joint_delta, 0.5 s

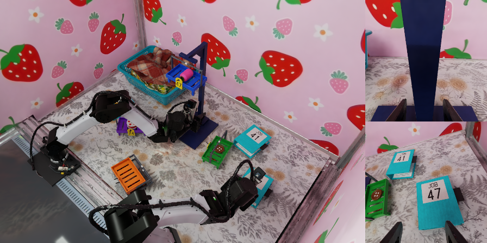R joints -26 65 30 -1 -27 0, 325 -378 142, 85 9 -51, -6 -96 -26, 53. L joints -42 146 88 49 -42 -6, 539 -10 62, 99 2 -12, 2 -100 0, 45. Camera -173 -534 1025, 49 43 -76, 65 -76 -1

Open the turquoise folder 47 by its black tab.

R417745680432367409501 L468442401533471493499
